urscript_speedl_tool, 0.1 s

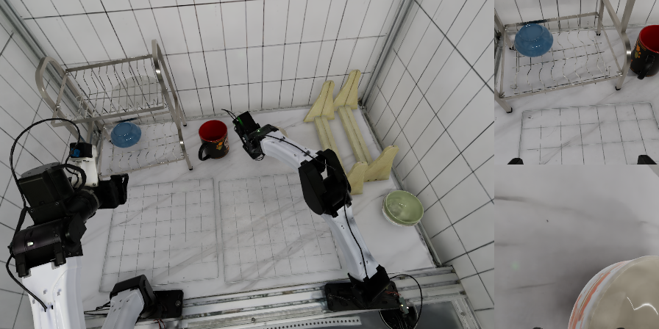R 31 811 628, 12 79 61, 76 -47 45, 46. L -348 555 330, -4 58 82, 100 0 4, 69. Camera 864, -2 83 55, 100 3 0

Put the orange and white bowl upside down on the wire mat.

speedl(in_tool([-0.021, -0.006, 0.029, 0.00, -0.04, 0.00]), a=5) # right
rq_move(161) # right
speedl(in_tool([0.000, 0.000, 0.000, 0.00, 0.00, 0.00]), a=5) # left
rq_move(62) # left
